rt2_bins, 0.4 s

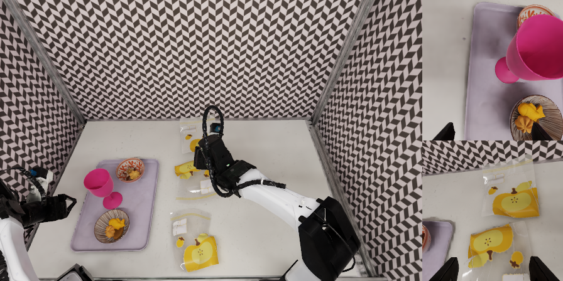R 392 -47 208, 79 27 -55, 15 -95 -26, 60. L 214 389 190, 61 -10 -79, 5 -99 16, 67. Camera -102 -70 868, 64 1 -77, 0 -100 -1

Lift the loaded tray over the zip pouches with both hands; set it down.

0 116 158 110 135 148 132 115 133 140 111 114 148 121 101
